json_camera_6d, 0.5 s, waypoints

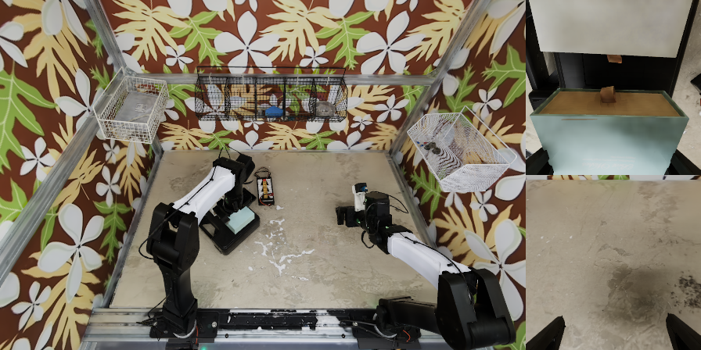R 320 126 904, -11 -17 98, 99 -5 10, 94. L -95 137 872, -2 63 77, 72 -53 45, 91. Camera 883, 0 -63 -78
{"right": {"position": [0.320, 0.126, 0.904], "rotation": [-0.032, -0.984, -0.173, 0.994, -0.049, 0.098], "gripper": 0.094}, "left": {"position": [-0.095, 0.137, 0.872], "rotation": [-0.698, -0.564, 0.442, 0.716, -0.532, 0.452], "gripper": 0.091}}

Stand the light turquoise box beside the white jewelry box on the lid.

{"right": {"position": [0.320, 0.126, 0.904], "rotation": [-0.032, -0.985, -0.172, 0.994, -0.049, 0.098], "gripper": 0.094}, "left": {"position": [-0.097, 0.144, 0.883], "rotation": [-0.691, -0.560, 0.456, 0.723, -0.532, 0.441], "gripper": 0.089}}
